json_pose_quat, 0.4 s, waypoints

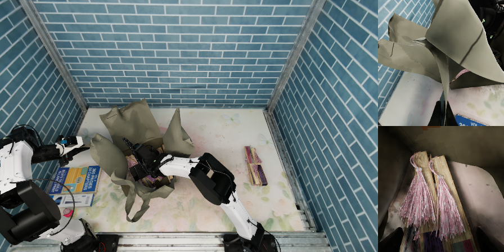R 317 156 24, 36 48 -80, 64 -75 -16, 90. L 292 330 240, 51 -70 -50, -85 -33 -41, 5. Camera -132 -58 880, 64 -1 -77, -1 -100 1
{"right": {"position": [0.317, 0.156, 0.024], "rotation": [0.177, -0.899, -0.304, -0.262], "gripper": 0.090}, "left": {"position": [0.292, 0.330, 0.240], "rotation": [0.109, 0.652, -0.569, 0.488], "gripper": 0.005}}

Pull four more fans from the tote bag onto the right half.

{"right": {"position": [0.312, 0.161, 0.027], "rotation": [0.179, -0.895, -0.315, -0.261], "gripper": 0.091}, "left": {"rotation": [0.105, 0.649, -0.572, 0.490], "gripper": 0.003}}
